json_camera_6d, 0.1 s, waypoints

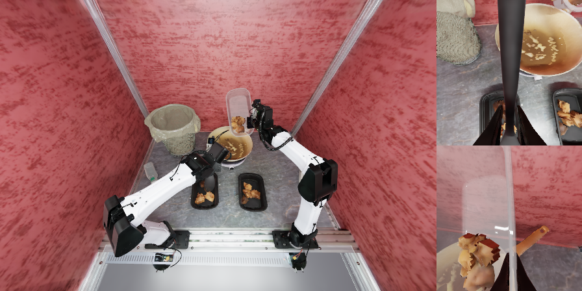R 197 -168 782, -8 -50 86, 99 -13 2, 2. L -35 78 667, 1 -4 100, 100 7 -1, 18. Camera 798, 1 -63 -77
{"right": {"position": [0.197, -0.168, 0.782], "rotation": [-0.101, -0.858, -0.503, 0.991, -0.130, 0.023], "gripper": 0.002}, "left": {"position": [-0.035, 0.078, 0.667], "rotation": [0.071, -0.997, -0.038, 0.997, 0.072, -0.012], "gripper": 0.018}}

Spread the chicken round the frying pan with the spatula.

{"right": {"position": [0.166, -0.174, 0.815], "rotation": [-0.072, -0.745, -0.664, 0.997, -0.071, -0.028], "gripper": 0.000}, "left": {"position": [-0.065, -0.019, 0.646], "rotation": [0.045, -0.928, -0.369, 0.999, 0.052, -0.009], "gripper": 0.000}}
